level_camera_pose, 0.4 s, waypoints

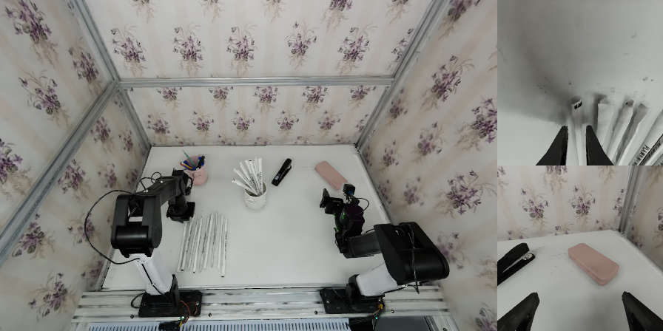R 356 759 497, 12 17 98, 99 4 -12, 84. L -264 856 424, 0 100 -5, 100 0 1, 17. Camera 877, 0 76 65, 100 0 0
R589690374512517598599504488084 L434714356500600495600500501017

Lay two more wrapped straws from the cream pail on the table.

L438703357504600506600496503017
